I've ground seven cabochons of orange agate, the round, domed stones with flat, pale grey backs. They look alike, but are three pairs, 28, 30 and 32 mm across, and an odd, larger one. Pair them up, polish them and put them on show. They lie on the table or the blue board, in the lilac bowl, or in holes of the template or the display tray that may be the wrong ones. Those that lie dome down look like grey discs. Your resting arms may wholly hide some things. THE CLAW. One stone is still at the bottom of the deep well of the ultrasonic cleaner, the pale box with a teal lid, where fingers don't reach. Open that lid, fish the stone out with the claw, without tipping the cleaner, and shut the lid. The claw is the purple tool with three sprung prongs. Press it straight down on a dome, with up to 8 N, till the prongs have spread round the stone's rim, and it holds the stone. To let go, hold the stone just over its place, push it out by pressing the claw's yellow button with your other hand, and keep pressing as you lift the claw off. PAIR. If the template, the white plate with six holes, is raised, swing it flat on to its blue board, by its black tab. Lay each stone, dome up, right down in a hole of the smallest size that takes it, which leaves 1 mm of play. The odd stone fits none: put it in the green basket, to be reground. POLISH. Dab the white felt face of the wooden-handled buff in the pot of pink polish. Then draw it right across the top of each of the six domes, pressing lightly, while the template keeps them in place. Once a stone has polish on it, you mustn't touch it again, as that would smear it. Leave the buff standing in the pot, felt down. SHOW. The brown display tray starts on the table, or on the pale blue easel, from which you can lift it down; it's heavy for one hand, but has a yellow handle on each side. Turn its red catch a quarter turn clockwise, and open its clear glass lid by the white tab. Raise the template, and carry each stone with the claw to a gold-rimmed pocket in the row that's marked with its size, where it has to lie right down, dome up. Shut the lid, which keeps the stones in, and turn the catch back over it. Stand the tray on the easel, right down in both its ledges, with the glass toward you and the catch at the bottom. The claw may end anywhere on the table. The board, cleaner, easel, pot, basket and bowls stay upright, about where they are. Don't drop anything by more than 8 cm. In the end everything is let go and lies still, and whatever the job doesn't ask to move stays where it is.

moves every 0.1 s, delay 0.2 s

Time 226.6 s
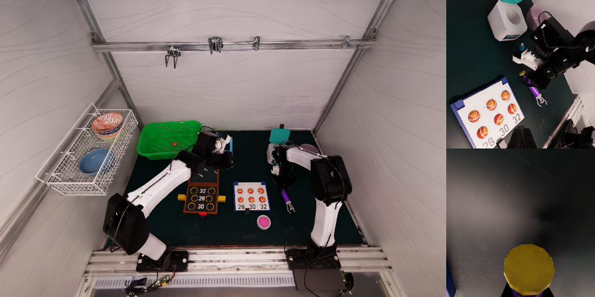C549 R573712359506597476596500527021 L512654364575557534566437459000

R500510501499500500522
R500509501499500499518
R499509501
R499509501
R499508501
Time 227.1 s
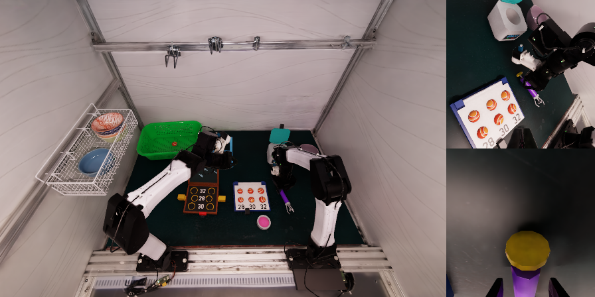C549 R573713359506597476596500527041 L512654364575557534566437459000

R500496501
R500481501
R501468511506502500500
R501457520512504501500
R501453533520506502500
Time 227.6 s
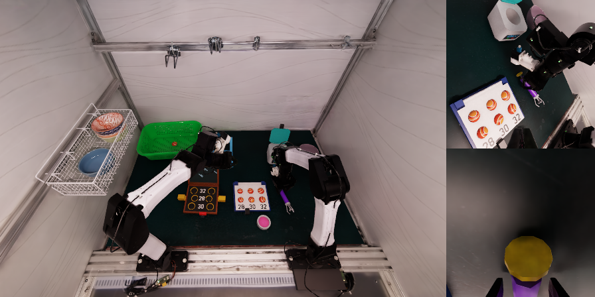C549 R573714359507596474596501527041 L512654364575557534566437459000

R502451542524508502500
R502451551527509502500
R502453559528509502500
R502450564529509502500
R503447568529509502500
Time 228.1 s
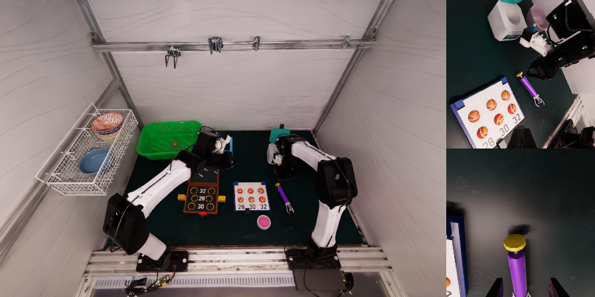C549 R573701371502600494598499521041 L512654364575557534566437459000

R503445569529509502500
R504447568528509501500
R504452566526509501500
R504457566525509501500
R505458564525510502500
